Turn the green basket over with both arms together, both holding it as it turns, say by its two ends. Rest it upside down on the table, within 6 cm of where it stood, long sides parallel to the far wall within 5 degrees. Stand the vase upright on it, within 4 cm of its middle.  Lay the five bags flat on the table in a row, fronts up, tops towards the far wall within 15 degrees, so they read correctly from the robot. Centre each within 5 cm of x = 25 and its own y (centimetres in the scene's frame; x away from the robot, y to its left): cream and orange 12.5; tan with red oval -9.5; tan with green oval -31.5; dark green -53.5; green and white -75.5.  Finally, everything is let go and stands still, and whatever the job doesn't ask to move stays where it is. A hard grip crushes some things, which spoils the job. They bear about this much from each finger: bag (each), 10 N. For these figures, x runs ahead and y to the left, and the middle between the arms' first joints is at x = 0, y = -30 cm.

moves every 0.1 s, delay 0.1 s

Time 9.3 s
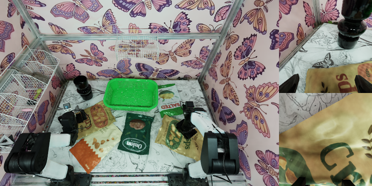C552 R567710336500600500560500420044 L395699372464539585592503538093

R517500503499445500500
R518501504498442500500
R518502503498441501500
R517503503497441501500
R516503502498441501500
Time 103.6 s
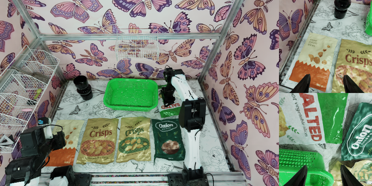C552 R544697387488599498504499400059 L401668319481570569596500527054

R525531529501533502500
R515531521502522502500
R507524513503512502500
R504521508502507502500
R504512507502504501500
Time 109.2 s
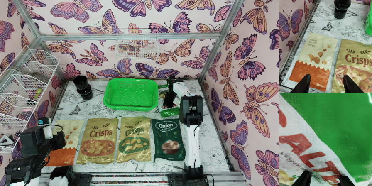C552 R550721397486599503469498405044 L401668319481570569596500527054

R522469507
R513464501
R504474496
R501486494
R501494494
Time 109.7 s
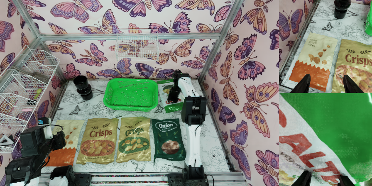C552 R556712400486599504468500405044 L401668319481570569596500527054

R500495497
R500495500
R500495501
R500496502
R500496502
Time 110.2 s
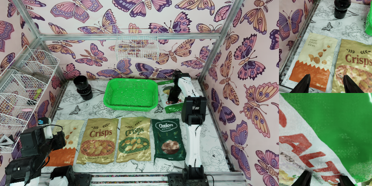C552 R556711399486599502469498405044 L401668319481570569596500527054

R500497501
hold
hold
hold
R503491497500499500500
R506482493500498500500
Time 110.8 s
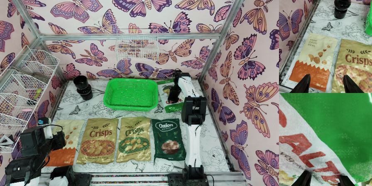C552 R556710399486599503469498405044 L401668319481570569596500527054

R521480476501491500500
R536479460502485500500
R551479445503479500500
R558479446507475500500
R551485456508467501500
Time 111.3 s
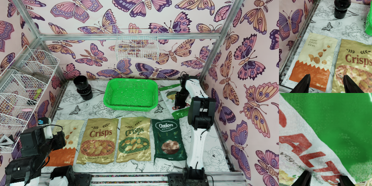C552 R569707380484599495484492402044 L401668319481570569596500527054

R543491463507460500500
R531495477506452500500
R523497482505446500500
R520495484504443500500
R520495482503442499500
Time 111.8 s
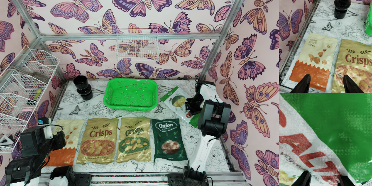C552 R581706370483598493530498405044 L401668319481570569596500527054

R522495481502442499500
R523495481502441499500
R523495481501441499500
R523495481501441498500
R523495480500441498500
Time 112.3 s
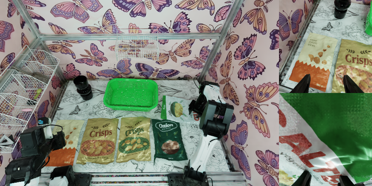C552 R589706365490598486588502452044 L401668319481570569596500527054

R523494479501442498500
R524492481502442499500
R525492483503442499500
R525492486503442499500
R524494487503441498500
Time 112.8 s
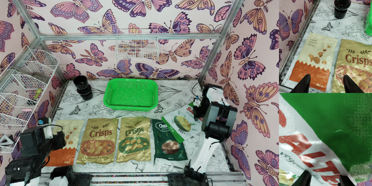C552 R596706358499598482599504512044 L401668319481570569596500527054

R524494488503441498500
R524494488503441498500
R524497490504445499500
R522502491503448499500
R517515495503460498500
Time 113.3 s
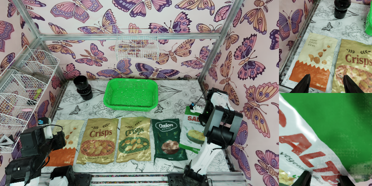C552 R604706352508599486569504572044 L401668319481570569596500527054

R512527499503471498500
R508534502503482498500
R508535505504490497500
R507530505504496497500
R506525503502498498500
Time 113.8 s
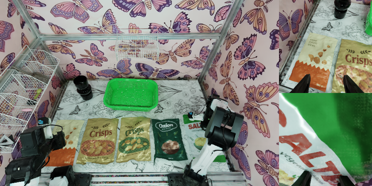C552 R606716351511599490544504590044 L401668319481570569596500527054

R506514502
R505508501
R504505498501501499507
R503505496500501499507
R502505495499501499505
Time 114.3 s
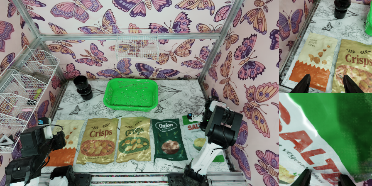C552 R607720353513599493543501590048 L401668319481570569596500527054

R501505495
R501504496
R501502498
R501501499
hold
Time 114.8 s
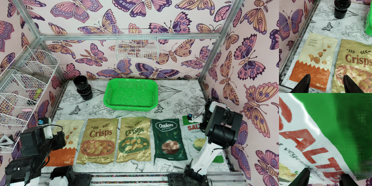C552 R607721352513599493543501590050 L401668319481570569596500527054

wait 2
R499497500
R499493500
R497481501
R496469501
R490450504501499501500
R485435506503499500500
R460440509506496501500
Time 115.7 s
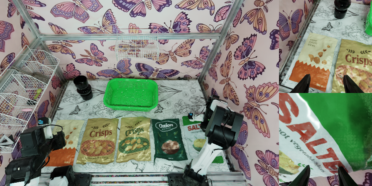C552 R607715352513599491544503590050 L401668319481570569596500527054

R435454511507494503500
R417470510506492505500
R413479510506494507500
R415482509506496507500
R416480511508497507500
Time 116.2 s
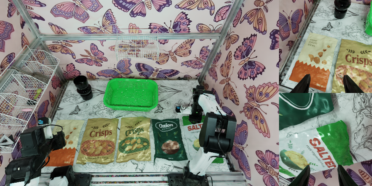C552 R583701358513599501532495595050 L401668319481570569596500527054

R416479512509497507500
R417476514510497508500
R417473517510497509500
R417472519510496510500
R416476518507496510500
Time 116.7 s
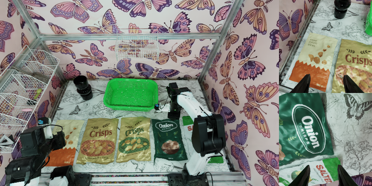C552 R550696363506599511521488597050 L401668319481570569596500527054

R416481516504495510500
R416483515503495511500
R416481513502495511500
R416480512502494511500
R415480512502493511500
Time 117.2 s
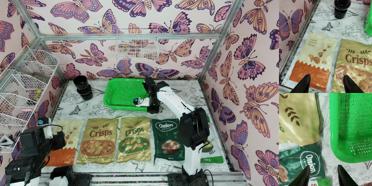C552 R517690372496598518512483598050 L401668319481570569596500527054

R421485509502494510500
R428490507501494509500
R448504504500496507500
R464515502499498506500
R480517500498499504500
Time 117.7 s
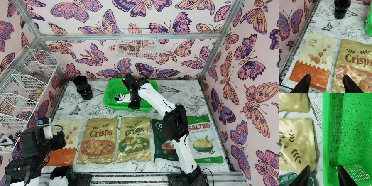C552 R491689377487597520505481598050 L401668319481570569596500527054

R484513502500500505500
R486507501501499505500
R487503500501499505500
R487497501501499505500
R488495500501499505500
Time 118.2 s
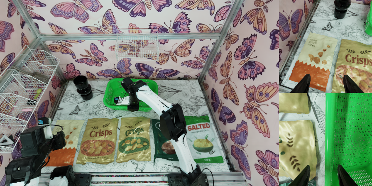C552 R490695377487597519505482598050 L401668319481570569596500527054

R488495500501499504500
R488495500501499504500
R490495500501499504500
R491495500501499503500
R494496500
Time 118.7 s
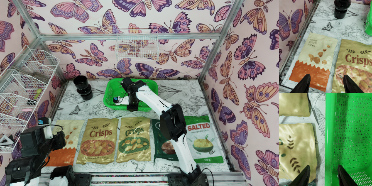C552 R488694377484597518505482598050 L401668319481570569596500527054

R496496501
R499498501
hold
hold
hold
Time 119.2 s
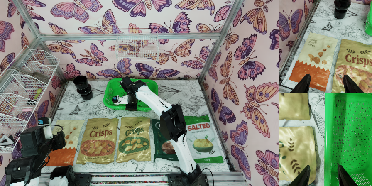C552 R486693377482597519505481598050 L401668319481570569596500527054

R501504501
R500508503
R499515507
R498522510
R497526512
R498525512
R499518510
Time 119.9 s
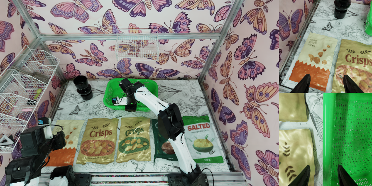C552 R485700379483597519505482598050 L401668319481570569596500527054

R499512509
R501507506
R502505504
R503503503500500500460
R503503503500500500460
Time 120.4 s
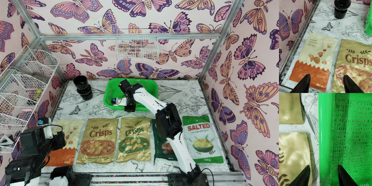C552 R483703381482596519505481598041 L401668319481570569596500527054

R504503502499500500478
R504503502499500500491
R504504501499500499491
R503504500499500499491
R503497500501500499490
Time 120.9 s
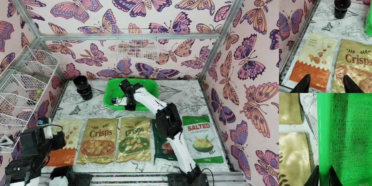C552 R484703382482596520505481598019 L401668319481570569596500527054

R503490500503500499490
R503482500505500499490
R503474500507500499490
R503475500507500499490
R503475500507500499490
R502475500506500499490
R502475500506500499490
R502475500506500499490
R503475500506500499490
R503476501506501500490
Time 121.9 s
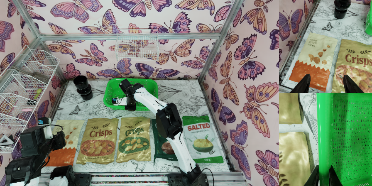C552 R484702382482596520505480598019 L401668319481570569596500527054

R501479502505501500490
R497484504505500502490
R495491505504500502490
R494495504503500502490
R494497504503500502490
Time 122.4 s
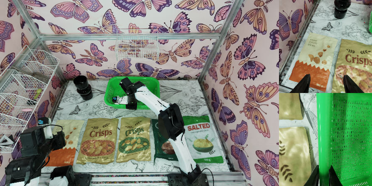C552 R486697381484596523505478597019 L401668319481570569596500527054

R495497504502500502490
R496497505
R498498504
R498498503
R499499502
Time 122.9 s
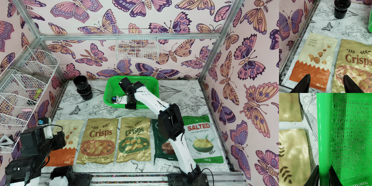C552 R485697381483596524505476597019 L401668319481570569596500527054

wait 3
R509501500500499500490
R518501500
R530502498500497500490
R541501498499496500490
R547501500499495500490
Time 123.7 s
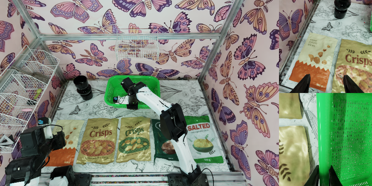C552 R489696381483595525504475597019 L401668319481570569596500527054

R545501501500494501490
R537503499500493501490
R529505496499492501490
R515509495498493501490
R506514494496494501490
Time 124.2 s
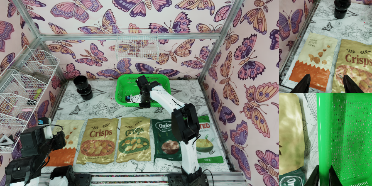C552 R506695383483595526501474597019 L401668319481570569596500527054

R501519494494496501490
R500524493493497501490
R501528493492498501490
R502532494491498500490
R503533493491498500490
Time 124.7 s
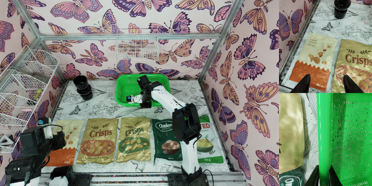C552 R506695383480595525499474597019 L401668319481570569596500527054

R503533493491498499490
R503530493492499499490
R502527493492499499490
R502526493492499499528
R502526493492499499528
